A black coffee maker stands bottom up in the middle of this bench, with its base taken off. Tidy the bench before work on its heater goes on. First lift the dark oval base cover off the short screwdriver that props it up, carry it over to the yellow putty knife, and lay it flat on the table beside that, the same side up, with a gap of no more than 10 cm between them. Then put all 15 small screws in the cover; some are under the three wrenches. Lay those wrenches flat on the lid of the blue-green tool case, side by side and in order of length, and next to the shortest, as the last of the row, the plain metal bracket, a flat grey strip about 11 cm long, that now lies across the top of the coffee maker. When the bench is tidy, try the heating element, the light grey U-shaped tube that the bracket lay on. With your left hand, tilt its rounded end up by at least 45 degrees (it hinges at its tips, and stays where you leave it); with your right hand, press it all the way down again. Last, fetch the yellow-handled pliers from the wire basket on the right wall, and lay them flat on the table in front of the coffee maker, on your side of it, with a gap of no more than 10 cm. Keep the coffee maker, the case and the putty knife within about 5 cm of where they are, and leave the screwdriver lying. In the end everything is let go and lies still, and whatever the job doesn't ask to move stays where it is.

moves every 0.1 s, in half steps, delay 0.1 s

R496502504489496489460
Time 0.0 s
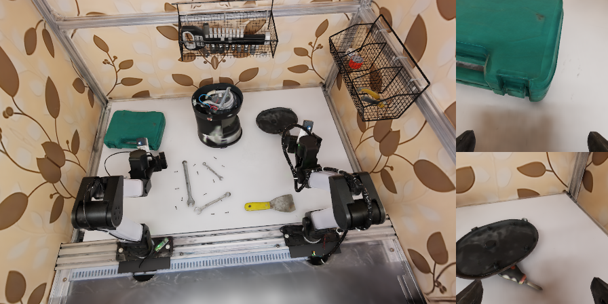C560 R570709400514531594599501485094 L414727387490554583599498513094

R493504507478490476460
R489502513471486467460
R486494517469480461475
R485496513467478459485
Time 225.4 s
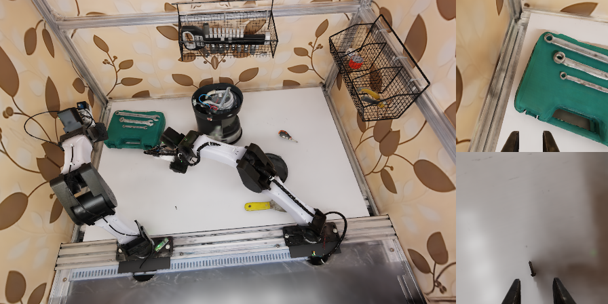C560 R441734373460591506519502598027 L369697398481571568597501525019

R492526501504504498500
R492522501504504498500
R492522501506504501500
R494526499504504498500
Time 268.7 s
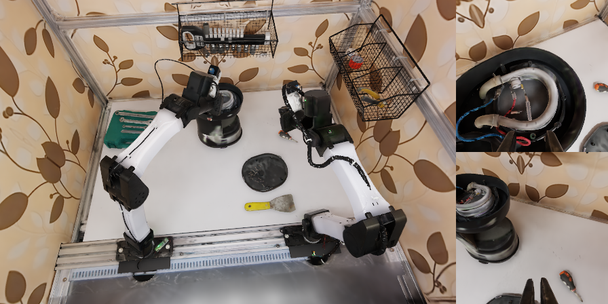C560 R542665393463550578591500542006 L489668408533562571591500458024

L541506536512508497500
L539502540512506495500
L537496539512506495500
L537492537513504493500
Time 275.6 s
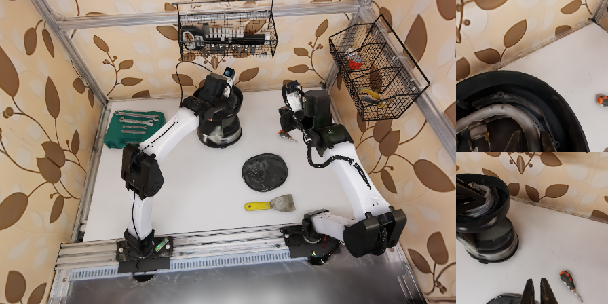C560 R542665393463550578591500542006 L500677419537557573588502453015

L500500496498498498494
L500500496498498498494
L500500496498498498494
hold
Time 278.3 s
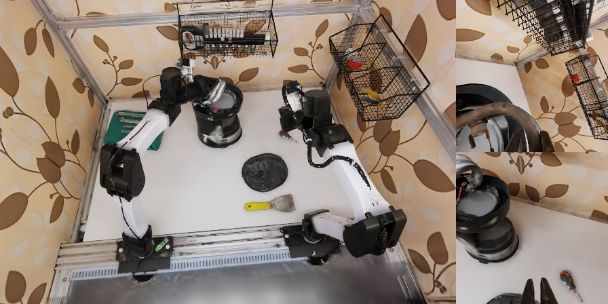C560 R542665393463550578591500542006 L487661424578519560543415471014

L494496499499504490490
hold
hold
hold
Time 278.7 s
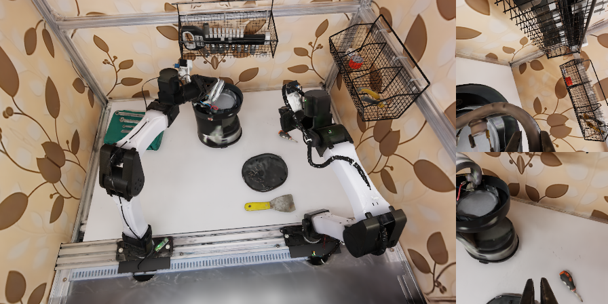C560 R542665393463550578591500542006 L486661424579516560538412472014

L500498498502504498506
hold
hold
hold
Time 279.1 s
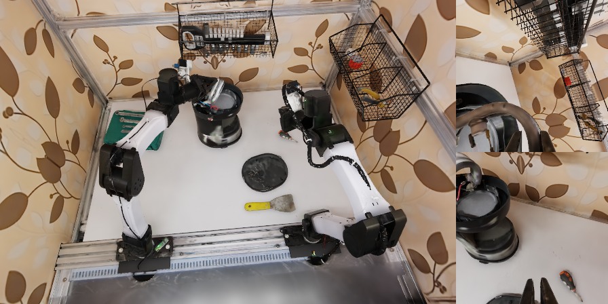C560 R542665393463550578591500542006 L486661424579515559537411473014

hold
L502498500506502503514
hold
R475494506500502500500 L500498502
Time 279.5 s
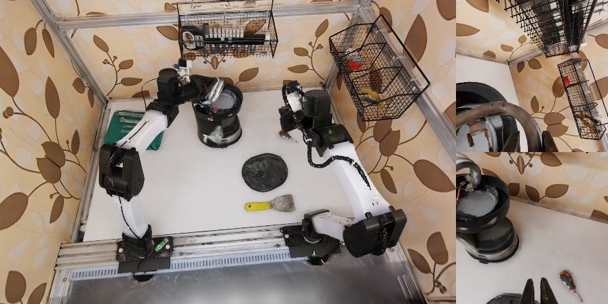C560 R542665393463550578591500542006 L486661423580515558536411473027

R449490514500506500500 L495498506504498502491
R430484522502510500500 L493498507
R425476532504514502500 L491496507502496500504
R435466536508520503500 L485494509502496500508
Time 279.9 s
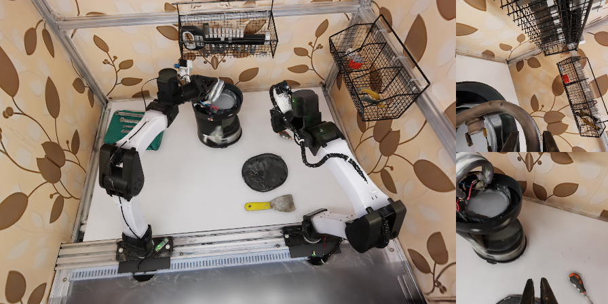C560 R531666394463553577590500544006 L486660423581515557536411472022

R438460539510522505500 L481490510502498500505
R436458539512522505500 L471484508
R436460539510522505500 L461476507
R435462536510522505500 L452466494504494504500
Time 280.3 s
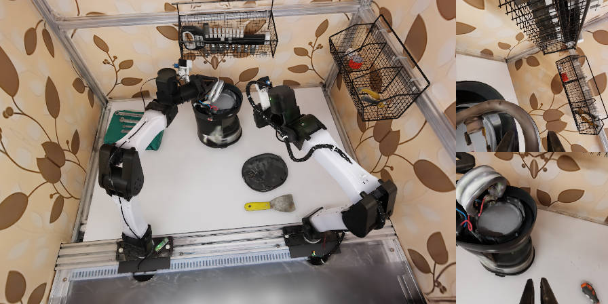C560 R519663398467551579592499539006 L484660423581514556535411471027

R435464536509522507500 L450454478503494506500
R435466534510520505500 L452442458510492521500
R435470534510520505500 L451436443515490533500
R433470532508520505500 L447448439518486544500
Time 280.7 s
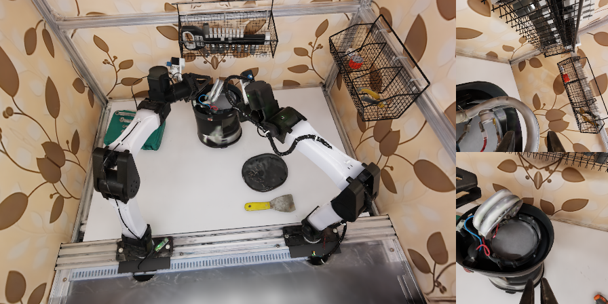C560 R508660401471549582594499534006 L479656420580517557540413470027

R431472530508520505500 L441464445518482550500
R431474528506520505500 L434482448517480554500
R433480526506518503500 L430494450517480556500
R435486526504518500500 L428504449517482558500
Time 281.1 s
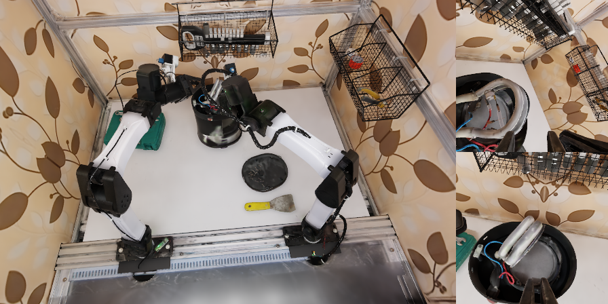C560 R495655406474545586596501529006 L474650411574526562557426463027

R436490524504518498500 L424514447515482558500
R460496517502516498500 L422528449513482559500
R483504509500512496500 L422536449511482561500
R504508502498510496500 L422536449511482561500
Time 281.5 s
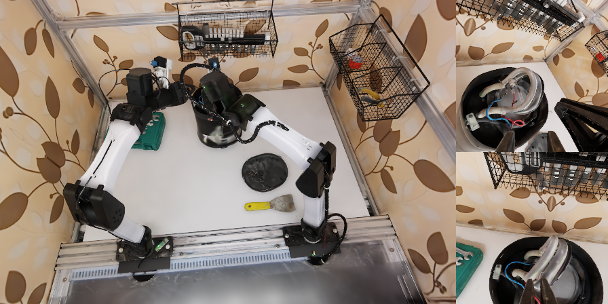C560 R485654409478543588597501524006 L465650401562538569576450459027

R506502505500508498500 L422532447511482561500
R502500504500506498500 L426528449511484557500
R502500504500506498500 L432522456509486553500
R500502504 L439522463506486547500
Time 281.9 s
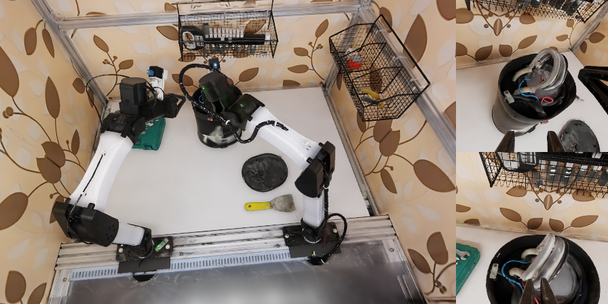C560 R486653409480542588598501522006 L457653394548546575588473460027

R498508502 L454518476503488534500
R498508500 L458518478501488530500
R496504500 L464516479502490526500
L466514477500490524500
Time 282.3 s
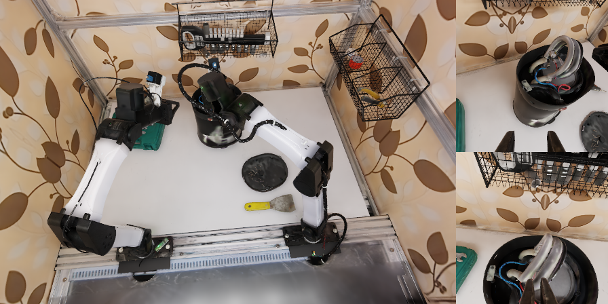C560 R486654410482543588598500520006 L453654391541549577591485461027

L468508477500492522500
L468506477502492520500
L468508477500492520500
L468508477500492520500
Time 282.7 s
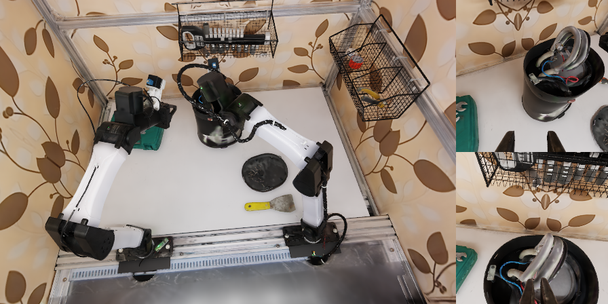C560 R485654410482543588598500520006 L450655388536551578592494461027

L473504484501492516500
L479506488499492512500
L481506490497492510500
L483506490497492508500
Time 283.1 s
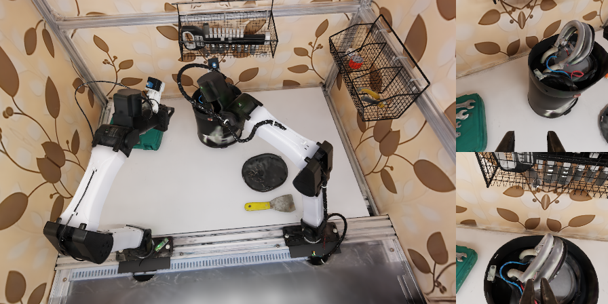C560 R485654410482543588598500520006 L449655387534552579592498462027

L483504490497492508500
L485504491497492506500
L487502493497494506500
L490500495
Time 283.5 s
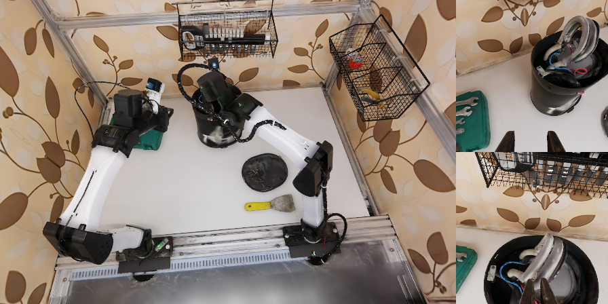C560 R485654410482543588598500520006 L448656387531553579593500463027

L494500497
hold
L500494500
L500494500
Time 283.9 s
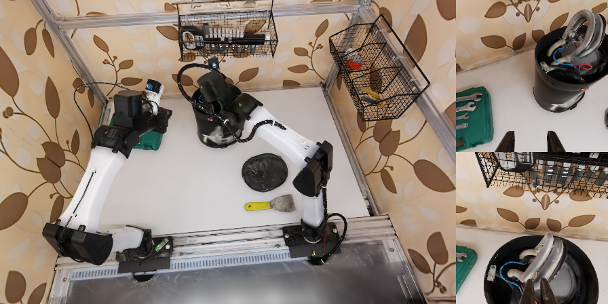C560 R485654410482543588598500520006 L447657386529555578594501465027

L502492500
L502492500
L502494502
L502494502
L502494502
L502494502
R482508519 L502494502
R466514539500502500500 L500496502
R465528555 L500498502
R474540562498504498500
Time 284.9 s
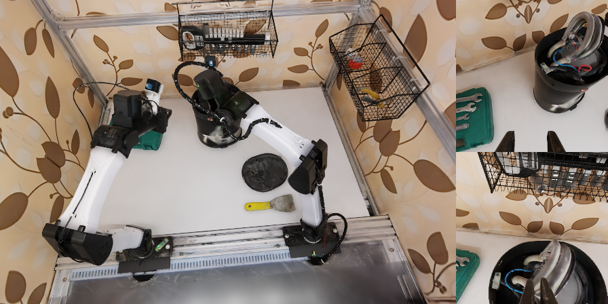C560 R481654413481542589598501520005 L447656386529554579594501465027

R518546542496506498500
R554534525500506500500
R574530505502506502500
R581514489504506504500
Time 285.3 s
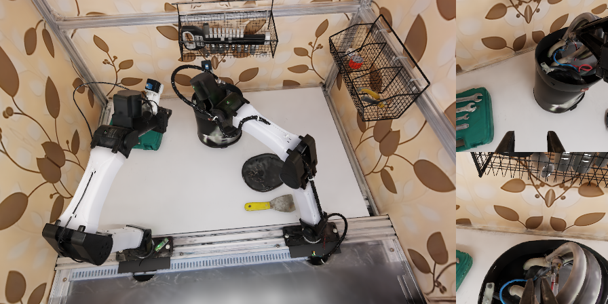C560 R482667418485546587598498518005 L447656386529554579594501465027

R575502489507506507500
R561500491509504507500
R543496494510502505500
R533500495508502505500
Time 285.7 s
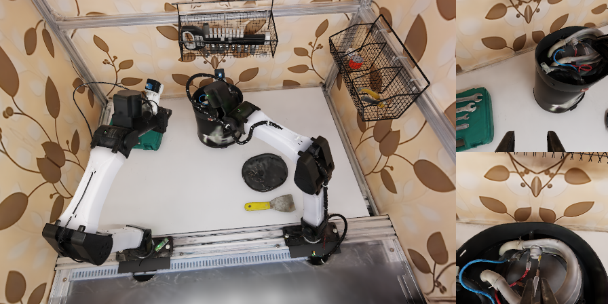C560 R491671417487546588599499515005 L447656386529554579594501465027

R528500496508502505500
R530500497506502505500
R526492496506502503500
R524488498506502503500
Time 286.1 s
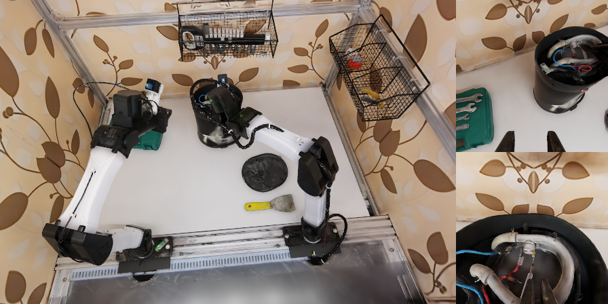C560 R492676416487545588599499515005 L447656386529554579594501465027

R524488496506502503500
R527494494
R527496494
R527502494
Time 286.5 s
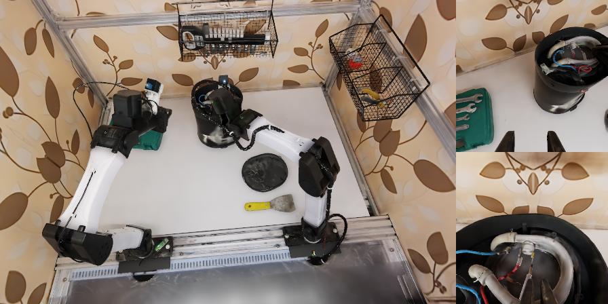C560 R493676416486543589599501515005 L447656386529554579594501465027

R527508494
R527508494
R527508494
R527508494496502496500
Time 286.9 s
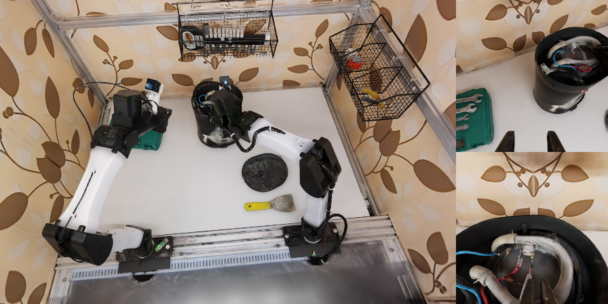C560 R493675416486541590599502515005 L447656386529554579594501465027

R527508494496502496500
R522508496497502494500
R514508495496500496500
R506508497
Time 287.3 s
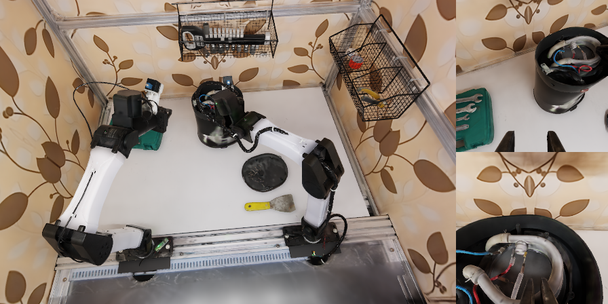C560 R495675416487541590599502514005 L447656386529554579594501465027

R504508496
R502508498
R500506498
R500508498
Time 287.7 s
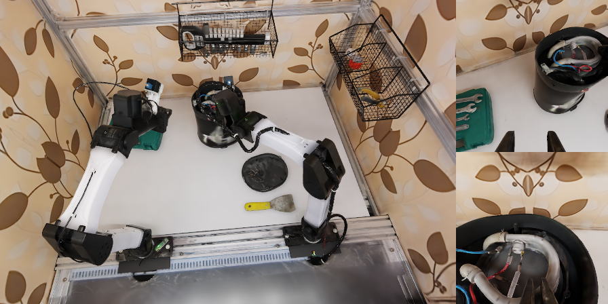C560 R496675416487541590599501514005 L447656386529554579594501465027

R500506498
R498506498
R498506498
R498506498
R498506500
R498506500
R498506500
R501480488
R502454478
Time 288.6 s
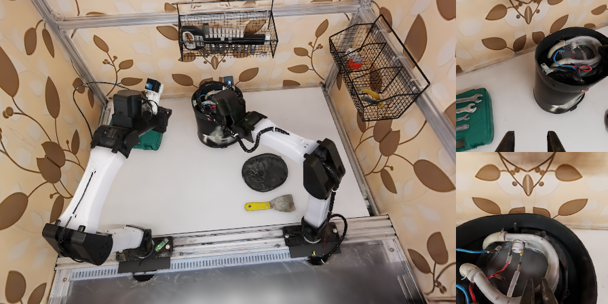C560 R496675416487542590599501514005 L447656386529554579594501465027

R513430469500506502519
R523408466503512510519
R537392465510518521510
R555380471517524530500
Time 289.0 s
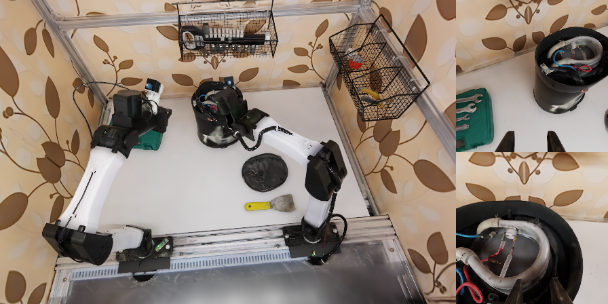C560 R500674410491550586599497513024 L447656386529554579594501465027

R572386476519528534500
R582400481519532534500
R586420485515532531500
R589434488511534529500
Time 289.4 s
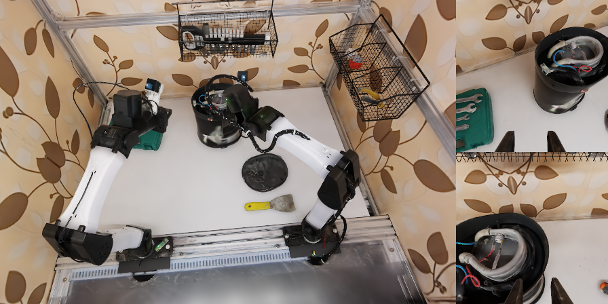C560 R509664406494547588600506504024 L447656386529554579594501465027

R589438488511532529500
R588438486511532529500
R590436484511532529500
R588434484512534527500
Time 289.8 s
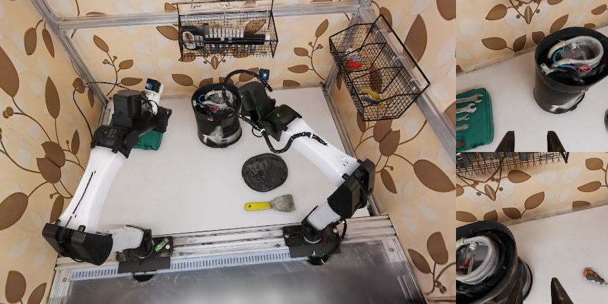C560 R524659402503548587598515489024 L447656386529554579594501465027

R588436484512534525500
R586434483510534525500
R588428484512534525500
R588420484514534525500
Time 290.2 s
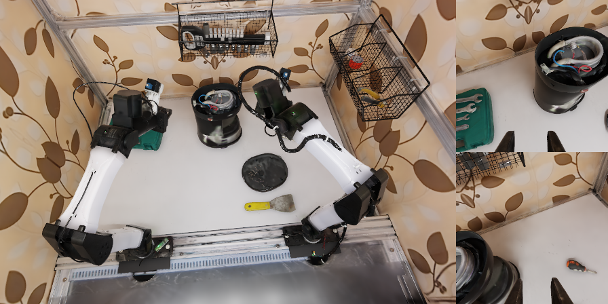C560 R536658400511552585595519476024 L447656386529554579594501465027

R588420480514534523500
R586422479512534521500
R584428479510536521500
R584432479508536519500
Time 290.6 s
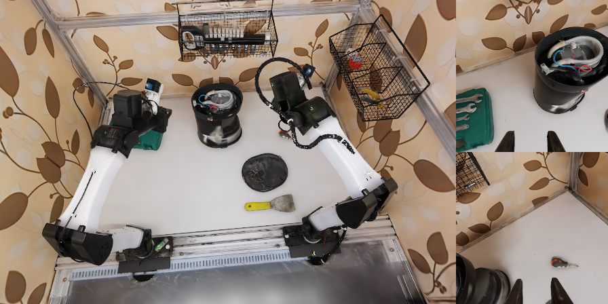C560 R549652397521555581589524461024 L447656386529554579594501465027

R584436479509536517500
R584442481507536515500
R582448483505536512500
R578454485503536510500
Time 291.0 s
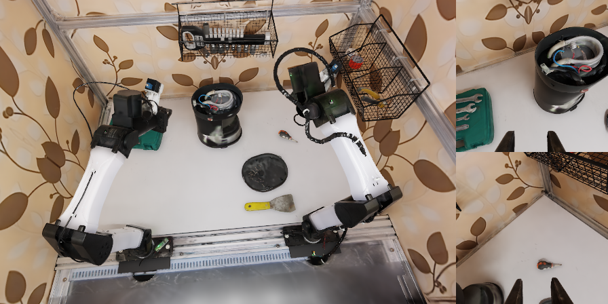C560 R564645392532558575579528445024 L447656386529554579594501465027

R577458487501536508500
R577460487499536506500
R553466493504526504500
R547470494504526502500
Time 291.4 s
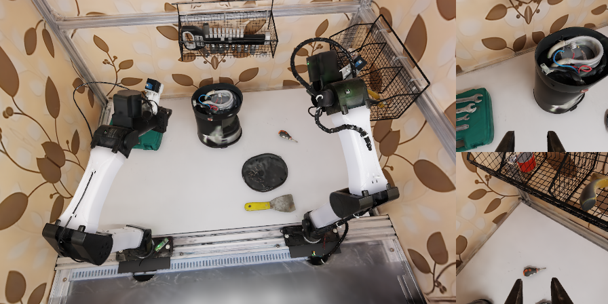C560 R577641389543562565567526431024 L447656386529554579594501465027

R547474496504524500500
R550470502506526501500
R540472506510522499500
R532474507510516497500
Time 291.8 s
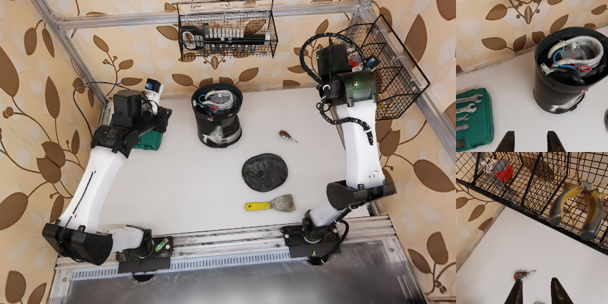C560 R584640387549565557559523423024 L447656386529554579594501465027

R529476511512514497500
R533474515514514497500
R531472517516512497500
R526472518516510495500
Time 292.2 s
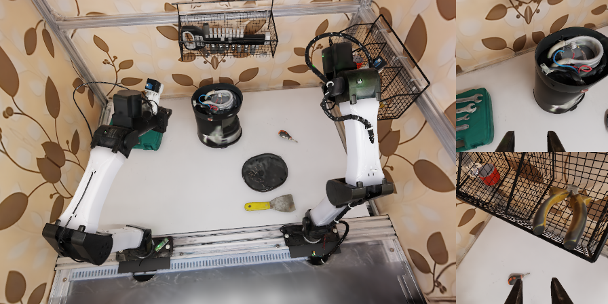C560 R588641385553567553554521419024 L447656386529554579594501465027

R524472520516508495500
R522472522514508495500
R522472522514506495500
R516472523516504495500
